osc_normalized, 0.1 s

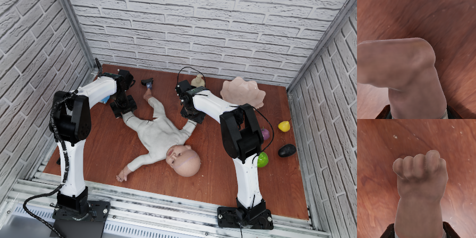R 423 -119 60, 32 -15 -94, -42 -91 0, 42. L 432 211 47, 7 -1 -100, 54 -84 4, 49. Camera -118 -47 846, 56 1 -83, 4 -100 2

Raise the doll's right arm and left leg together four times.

[-0.028, 0.014, 0.066, -0.055, -0.098, 0.004, 0.22, -0.014, -0.017, 0.065, 0.043, -0.027, 0.002, 0.05]
